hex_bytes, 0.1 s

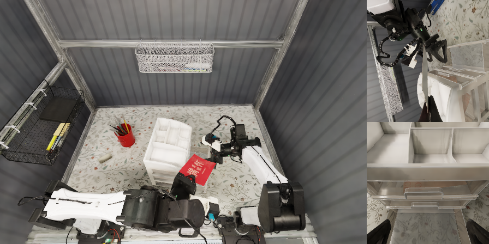R 83 704 393, -88 44 16, 18 0 98, 96. L 26 562 217, 44 48 76, -26 88 -41, 2. Camera 886, -1 77 63, 100 1 0

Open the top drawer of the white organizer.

800800800800800800011800800800800800800FFF
